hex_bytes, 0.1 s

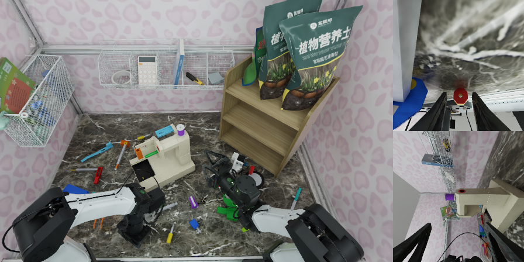R 29 676 432, -61 -6 79, -7 100 1, 94. L -232 860 209, -19 94 -29, 84 1 -54, 42. Camera 879, -1 77 64, 100 1 0

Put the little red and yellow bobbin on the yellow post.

7E28108087E47EA7FA0007EC8017EE8037F37FFFFF
